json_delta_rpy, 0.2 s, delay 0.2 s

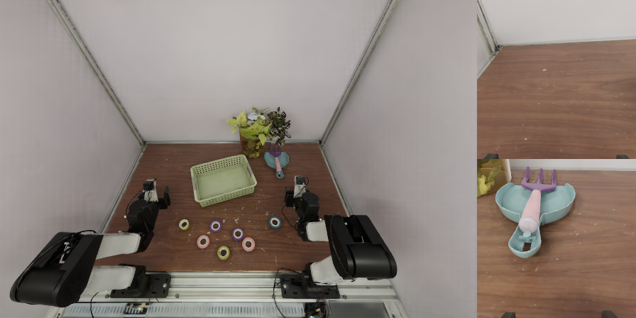R 372 -310 75, 93 0 -37, 0 -100 1, 52. L 348 314 116, 97 14 -21, 12 -99 -11, 72. Camera -53 -64 794, 65 2 -76, 0 -100 -2

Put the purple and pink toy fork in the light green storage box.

{"right": {"position": {"x": 25.7, "y": 2.7, "z": -3.2}, "rotation": {"roll": 5.3, "pitch": 5.5, "yaw": 1.3}, "grip": 0.46}, "left": {"position": {"x": -13.2, "y": -9.2, "z": -1.2}, "rotation": {"roll": 0.6, "pitch": 3.4, "yaw": -2.4}}}
